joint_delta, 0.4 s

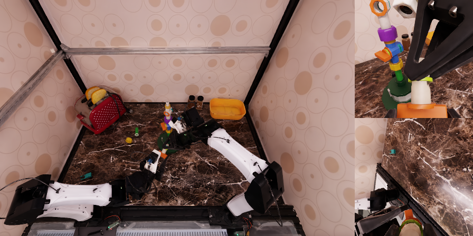R joints 39 85 77 -49 -39 31, 240 -14 237, 0 77 -64, 26 -62 -74, 23. L joints -76 69 28 30 -48 -2, 204 13 209, 88 -46 -14, -47 -88 -10, 45. Camera -131 -52 878, 64 -1 -77, -1 -100 1

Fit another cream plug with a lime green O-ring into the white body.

R514489474525509515496 L500500500500500500489
